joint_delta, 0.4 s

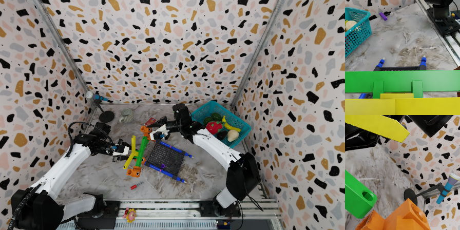R joints 34 92 75 -11 -49 -77, 294 48 295, 5 95 -30, 58 21 78, 30. L joints -10 71 57 -61 66 91, 190 116 240, -5 -92 -38, -94 17 -28, 36. Camera -114 -55 889, 64 -1 -76, 0 -100 1

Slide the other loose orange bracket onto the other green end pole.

R501480504529483499488 L500500500500500500488
